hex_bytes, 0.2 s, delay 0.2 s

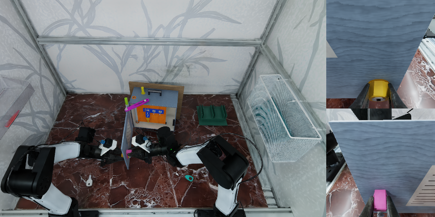R -129 759 392, -97 24 -1, -1 -1 100, 15. L -170 791 392, 96 29 2, 2 2 -100, 27. Camera 902, 1 76 65, 100 -2 0

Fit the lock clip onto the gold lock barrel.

8107F68038108147F0FFF8048048047F9805805FFF
